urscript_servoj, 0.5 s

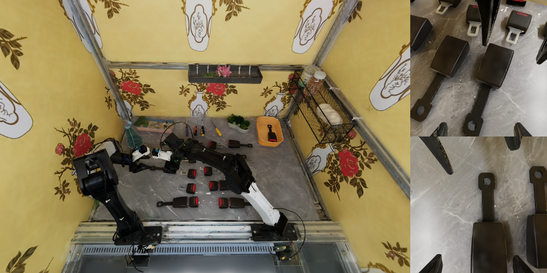R joints 54 142 128 -47 -16 -24, 321 201 87, 6 54 -84, 99 -14 -1, 64. L joints 23 111 72 -61 49 102, 335 309 92, 19 -74 -64, -97 -26 1, 61. Camera -137 26 899, 63 -3 -78, -3 -100 1
servoj([0.9353, 2.4754, 2.2365, -0.8145, -0.2788, -0.4139]) # right
rq_move(76) # right
servoj([0.4007, 1.9304, 1.2559, -1.0661, 0.8609, 1.7771]) # left
rq_move(85) # left

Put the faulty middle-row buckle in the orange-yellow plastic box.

servoj([0.9154, 2.5295, 2.1595, -0.6806, -0.2950, -0.4485]) # right
rq_move(73) # right
servoj([0.4007, 1.9303, 1.2562, -1.0661, 0.8609, 1.7788]) # left
rq_move(82) # left
